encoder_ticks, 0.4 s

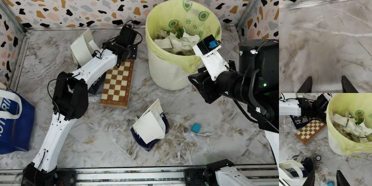R joints 14 64 89 -69 -15 -14, 251 -197 362, 61 43 -66, 57 -82 0, 34. L joints -31 153 133 -33 -14 -17, 579 11 37, 63 -9 -77, -15 -99 0, 45. Camera -21 -40 843, 42 0 -91, -2 -100 -1
2206,2774,3062,1263,1875,1887,34,1696,3786,3559,1670,1888,1852,45

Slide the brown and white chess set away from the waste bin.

2206,2774,3062,1263,1875,1887,34,1695,3804,3573,1654,1884,1845,46
